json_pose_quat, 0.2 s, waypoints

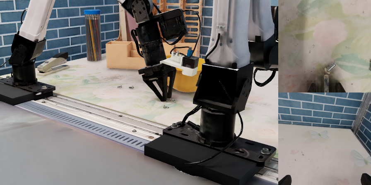R 367 -331 123, 98 -11 -19, -8 -99 15, 94. L 192 -58 14, 5 -30 -95, -99 -13 -1, 24. Camera -539 -562 296, 74 60 -30, 63 -78 0
{"right": {"position": [0.367, -0.331, 0.123], "rotation": [0.083, 0.770, 0.017, 0.633], "gripper": 0.094}, "left": {"position": [0.192, -0.058, 0.014], "rotation": [0.098, 0.744, -0.651, 0.118], "gripper": 0.024}}

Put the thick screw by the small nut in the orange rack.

{"right": {"rotation": [0.083, 0.769, 0.017, 0.633]}, "left": {"gripper": 0.000}}
